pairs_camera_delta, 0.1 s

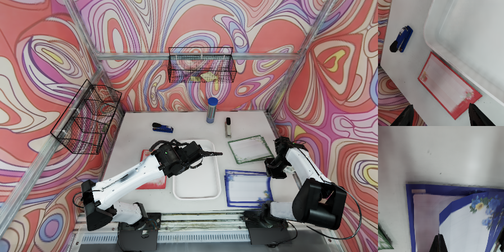R 419 258 813, -1 67 74, 1 74 -67, 1. L -57 148 710, -8 7 99, 47 88 -2, 60. Camera 882, 0 -64 -77

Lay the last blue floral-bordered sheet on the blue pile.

R: position x=+4 y=-2 z=+40 rotation rx=+2.6 ry=+1.1 rz=-0.1 grip=-1 | L: position x=+0 y=+0 z=+0 grip=+1
